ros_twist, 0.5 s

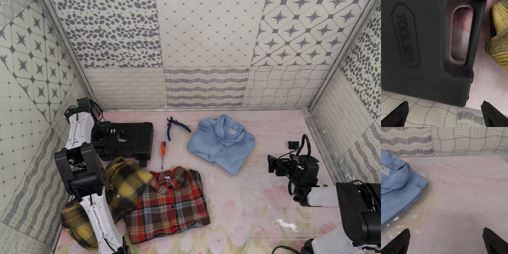R 386 -298 84, 90 9 -43, 6 -100 -6, 94. L 457 451 107, 22 0 -98, -98 -2 -22, 93. Camera -112 77 893, 64 0 -77, -1 -100 -1

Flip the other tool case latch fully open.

right_twist: {linear: {x: 0.000, y: 0.000, z: 0.000}, angular: {x: 0.00, y: 0.00, z: 0.00}}
right_gripper: {position: 0.094}
left_twist: {linear: {x: 0.014, y: 0.022, z: 0.001}, angular: {x: 0.01, y: -0.03, z: 0.00}}
left_gripper: {position: 0.094}
